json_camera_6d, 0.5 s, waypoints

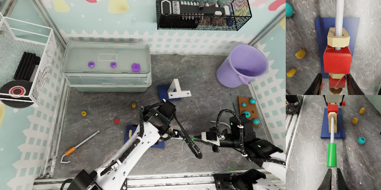R 249 204 648, -85 12 51, 11 -92 39, 7. L 27 175 638, -5 38 92, -10 92 -38, 37. Camera 750, 7 -40 -91
{"right": {"position": [0.249, 0.204, 0.648], "rotation": [-0.510, -0.385, -0.769, 0.106, -0.916, 0.388], "gripper": 0.007}, "left": {"position": [0.027, 0.175, 0.638], "rotation": [0.994, 0.106, 0.007, -0.095, 0.918, -0.384], "gripper": 0.037}}

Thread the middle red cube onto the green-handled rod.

{"right": {"position": [0.228, 0.206, 0.652], "rotation": [-0.517, -0.391, -0.762, 0.097, -0.911, 0.401], "gripper": 0.006}, "left": {"position": [0.009, 0.124, 0.614], "rotation": [0.994, 0.109, 0.015, -0.094, 0.914, -0.395], "gripper": 0.039}}
